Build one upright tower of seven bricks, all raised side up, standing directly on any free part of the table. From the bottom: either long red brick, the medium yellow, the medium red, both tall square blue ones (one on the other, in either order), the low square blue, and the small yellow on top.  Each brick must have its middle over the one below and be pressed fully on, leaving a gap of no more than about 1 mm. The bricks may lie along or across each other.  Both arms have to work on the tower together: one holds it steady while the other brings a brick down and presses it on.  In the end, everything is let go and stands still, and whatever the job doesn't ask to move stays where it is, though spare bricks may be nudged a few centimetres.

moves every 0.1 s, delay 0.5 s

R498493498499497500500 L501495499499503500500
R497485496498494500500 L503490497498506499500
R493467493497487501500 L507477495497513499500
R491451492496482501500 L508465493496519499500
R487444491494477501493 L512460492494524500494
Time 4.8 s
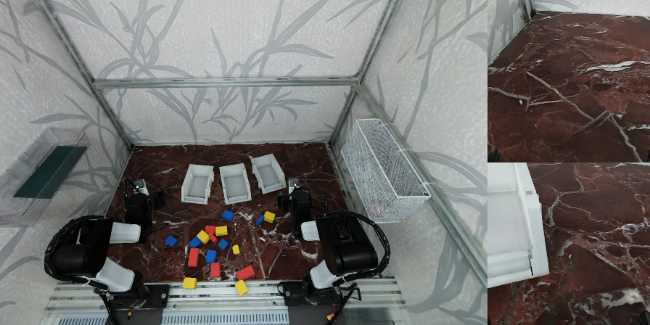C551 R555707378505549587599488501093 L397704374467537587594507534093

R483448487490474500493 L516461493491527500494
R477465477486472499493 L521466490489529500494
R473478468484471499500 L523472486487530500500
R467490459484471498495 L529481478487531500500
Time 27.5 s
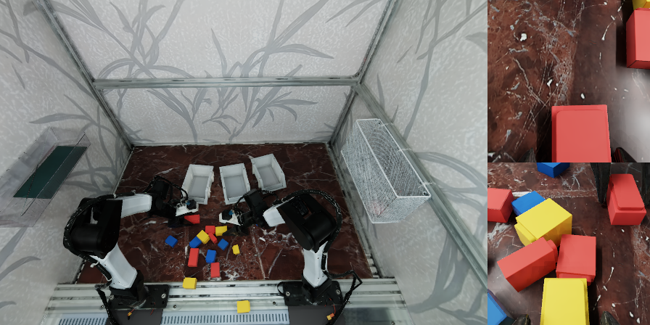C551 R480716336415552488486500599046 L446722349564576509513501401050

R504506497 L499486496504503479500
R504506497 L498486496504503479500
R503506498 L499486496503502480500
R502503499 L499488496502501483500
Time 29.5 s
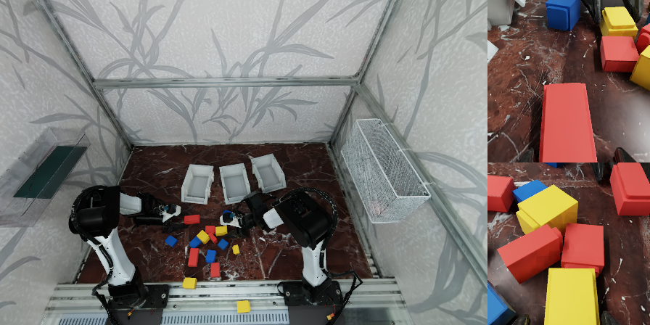C551 R481719335415552488486500599046 L442721347591540511511502401050

L500497501
L500497501
L500497501
L500497501
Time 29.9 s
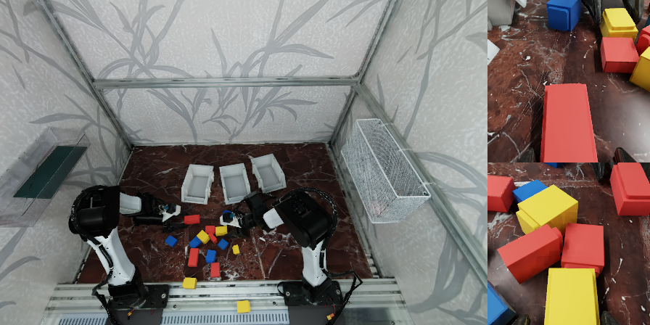C551 R481719335415552488486500599046 L442721347591540511511501401050

L501497501
L501497501
L501498501
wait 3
L501499501500499499500
L501498501500498499500
L501499500500498499460
L501500498500499500460
L501502497499499500467
L501502497498500500470
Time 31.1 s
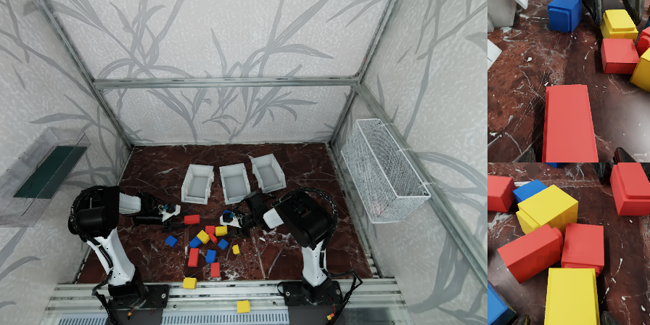C551 R481719335415552488486500599046 L442721347591540511511502401050

L501502497498500500470
L501502498499500500470
L501502498
L500501498
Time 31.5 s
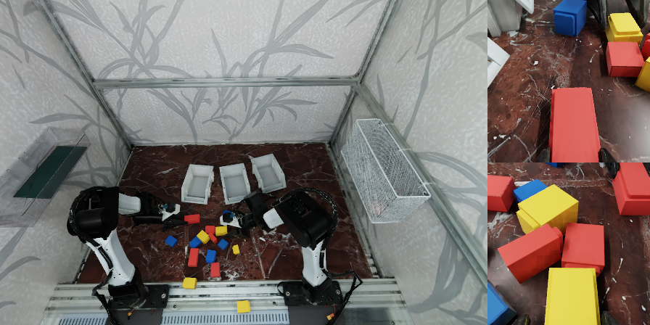C551 R481719335416552488486500599046 L442720349591539513513504401031

hold
hold
hold
hold
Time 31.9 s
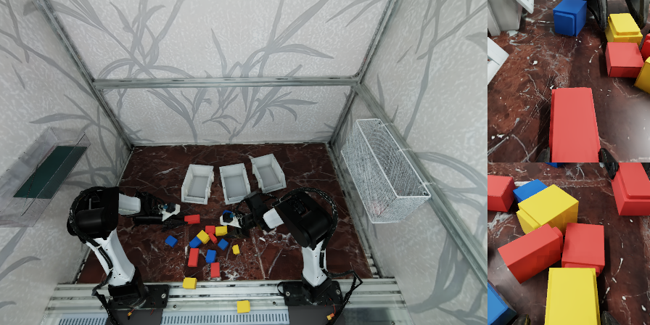C551 R481719335416552488486500599046 L442720348591539513513503401031

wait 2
R499500502501502500460
R499500504501503500460
R499500504501503500469
R500500505501503499469
R500500505501502499469
R500500506
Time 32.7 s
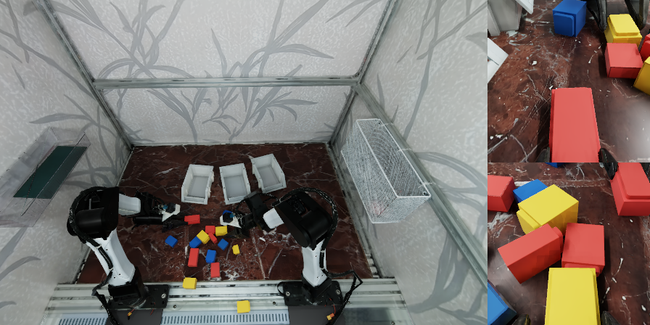C551 R481719335416552488486500599038 L442720348591538513513503401031

R501494504
R502489502501501500490
R498477507500501501490
R493470512499501502490
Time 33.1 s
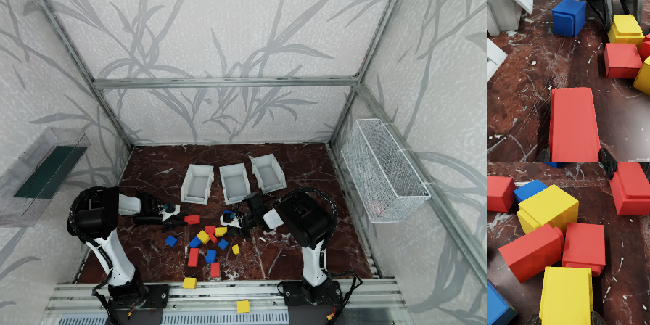C551 R481719335415552488487501599031 L442720348591538513513502401031

R483468520497500504490
R474466527497500507490
R472470526495499508490
R473478522493499507490
R477487518492499505490
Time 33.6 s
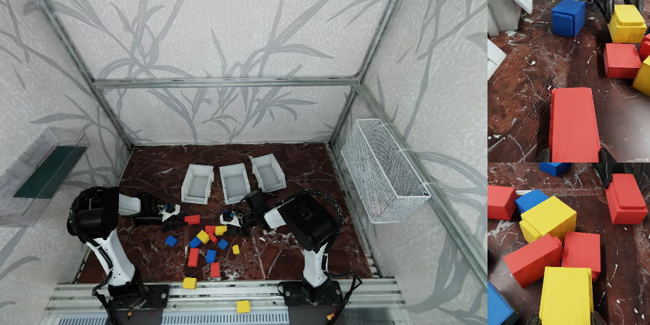C551 R481715335415551489487499599031 L442720348591538513513502401031

R478489516492499505490
R479489513493498505490
R479489512494498505490
R481494508495498504490
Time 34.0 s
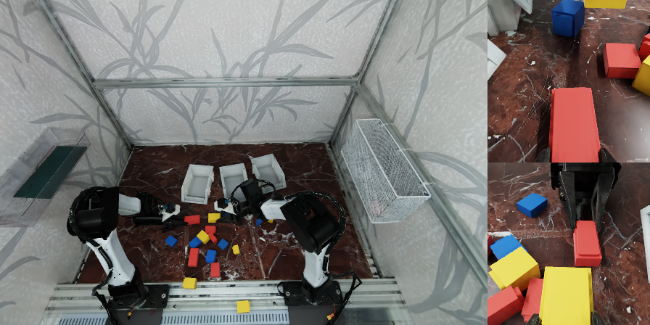C551 R473703344411545491489497599031 L442720348591538513513502401031

R482498505496498503490
R483503501496498501490
R483506499497498501490
R484508499497498500490
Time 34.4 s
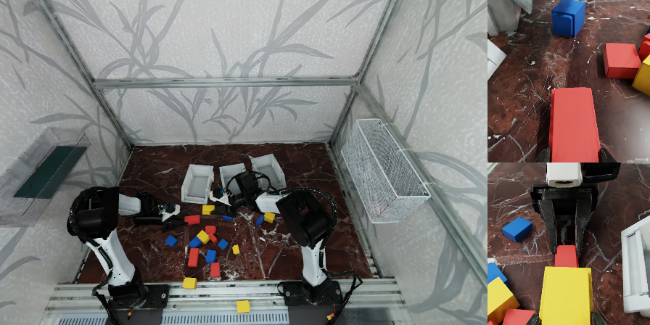C551 R467699350409540490489501599031 L442720348591538513513502401031

R484509500
R484509501498499500490
R484509501
R484510502499500499490
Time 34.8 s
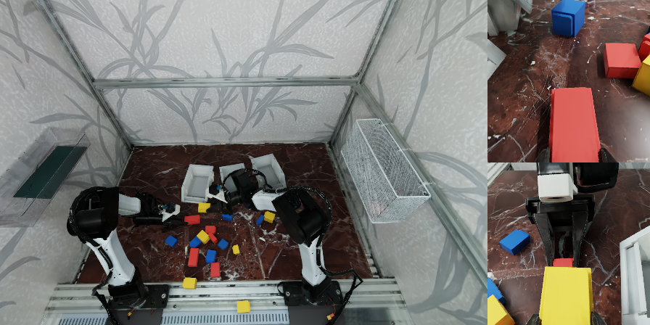C551 R463698351409539488489505599031 L442720348591538513513502401031

R484510503
R484510504499501499490
R485510504
R487509505
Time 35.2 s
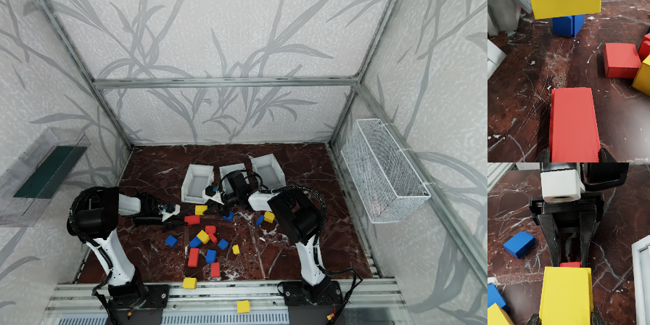C551 R460700349409539484487509599031 L442720348591538513513502401031

R488508505500502499490
R488508505
R487508505
R488508505
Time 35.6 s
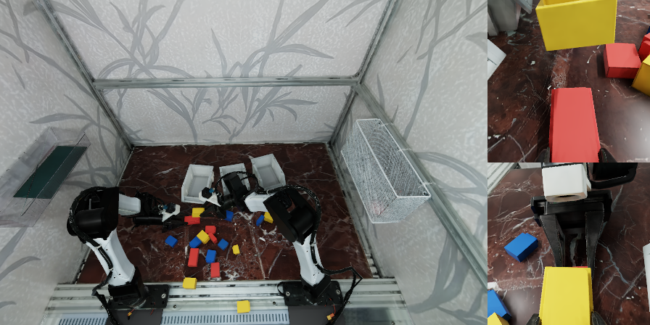C551 R457702348410540483486512598031 L442720348591538513513502401031

R488508505501501500490
R490505506
R491504507
R493503507
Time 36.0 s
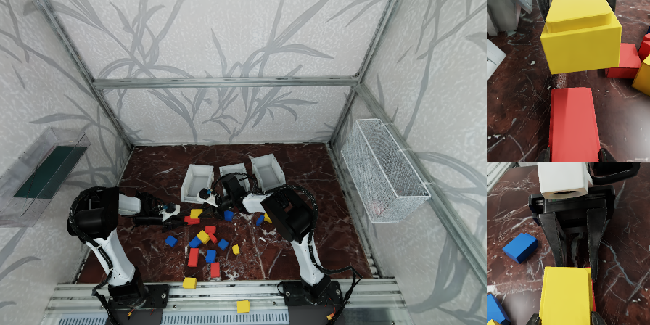C551 R455704347410541482487514598031 L442720348591538513513502401031

R493504506
R494504506
R494504506
R495504505
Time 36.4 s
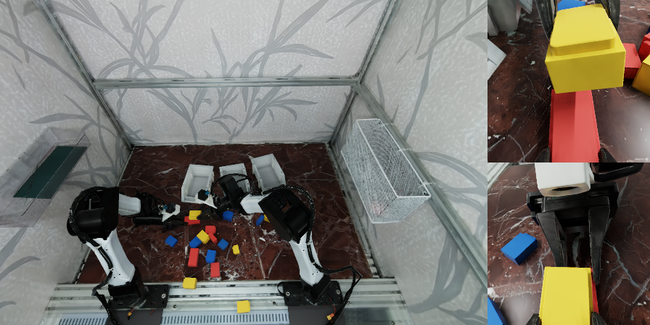C551 R454705347411541482487515598031 L442720348591538513513502401031

R496502503
R498500501
hold
hold
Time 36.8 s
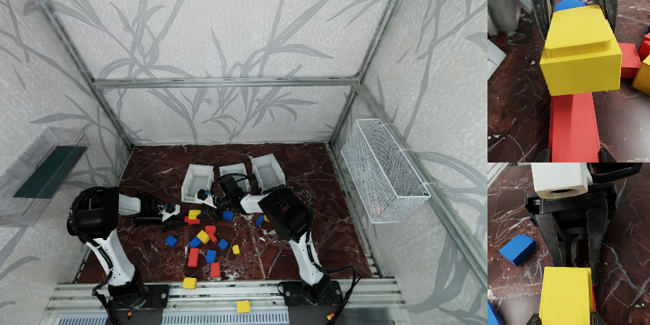C551 R453705348410541482487514598031 L442720348591538513513502401031

hold
hold
R498504500499500499490
R497508501
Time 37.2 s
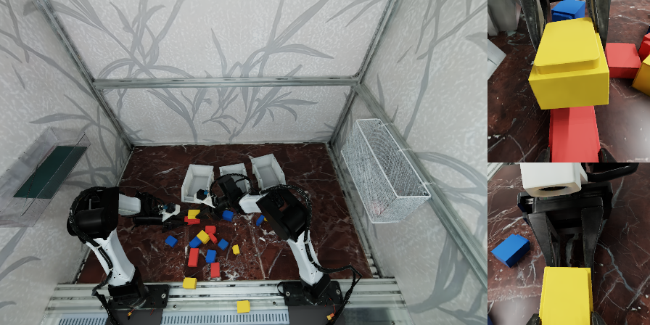C551 R452706348410541483488513598031 L442720348591538513513502401031

R495512501498499498490
R496514500498499498490
R497511500
R499509498
R500508499498499499490
R500507499
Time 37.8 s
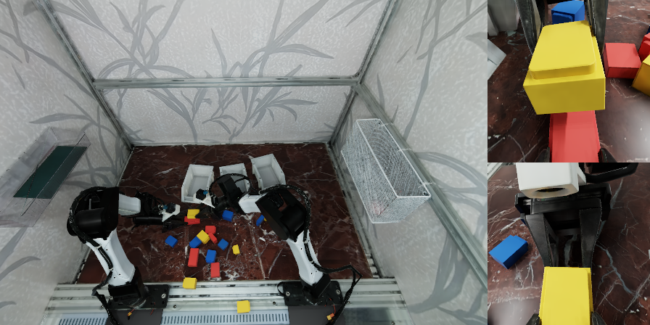C551 R451707349410541483488513598031 L442720348591538513513502401031

R500506499
R501504498
R501503498499500499490
R500503498
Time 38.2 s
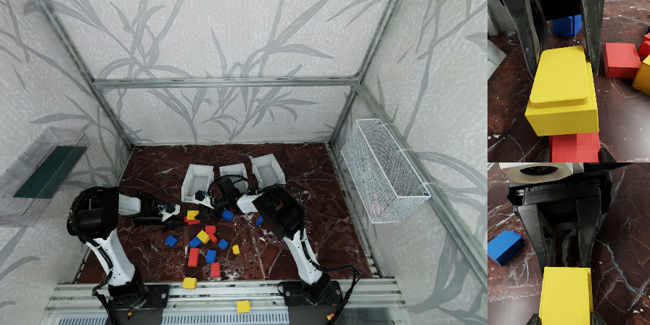C551 R450710349411542482487514598031 L442720348591538513513502401031

R500504498
R500504498
R501505499
R501505499
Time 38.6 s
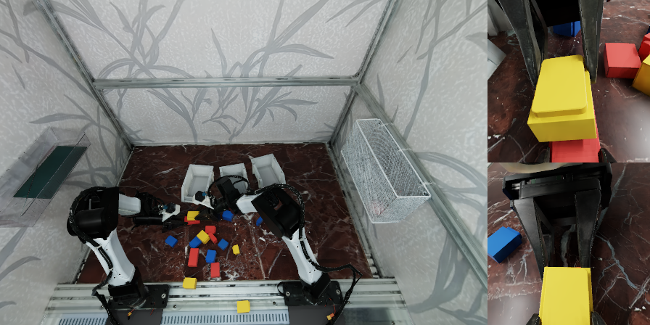C551 R450712349411542482488515598031 L442720348591538513513502401031

R501505499
R501504499
R501504499
R501504499
R501504499
R501503499
R501502499
R501502499
R501502499
R501502499
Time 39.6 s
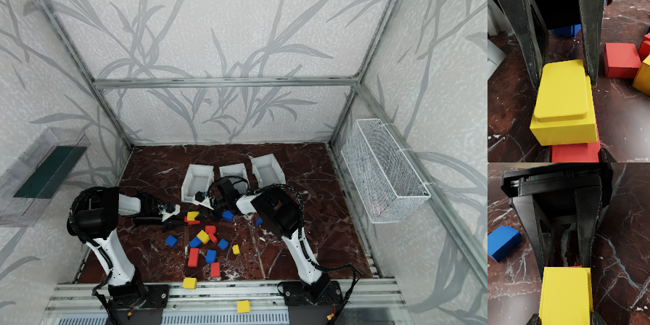C551 R450713349411542482488515598031 L442720348591538513513502401031

R501502499
R501502499
R501502499
R501502499
R501502499
R501502499
R501502499
R501502499
R501502499
R501502499
R501502499
R501502499
R501502499
R501502499
R501502499
R501502499
R503506496497500498490
R505510494496500497490
R506513492495500496490
R507516489493499495490
R508517488492499494490
R508517487492499494490
R508518481490498494490
R509519477489497494490
R508516478489497494490
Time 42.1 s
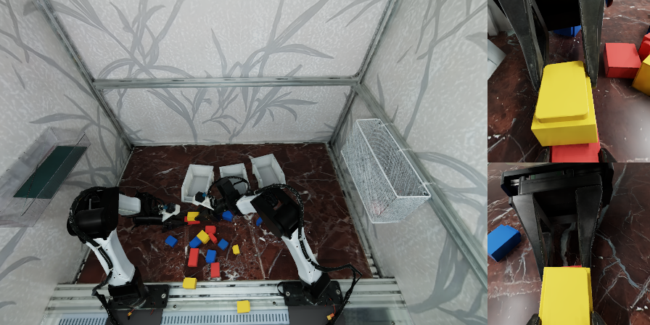C551 R450713349411542482487515598031 L442720348591538513513502401031

R506514478489496494490
R504512479489496495490
R503511478489496495490
R503511478489496495490
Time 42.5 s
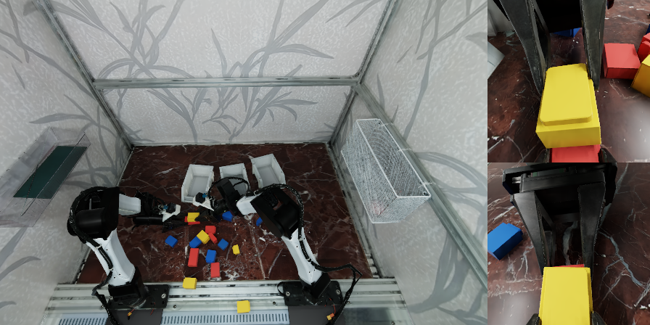C551 R450713348411542482487515598031 L442720348591539513513502401031

R504512478489496495490
R504512478489495495490
R504512478489495495490
R503514483492495492490
R503514489496496491490
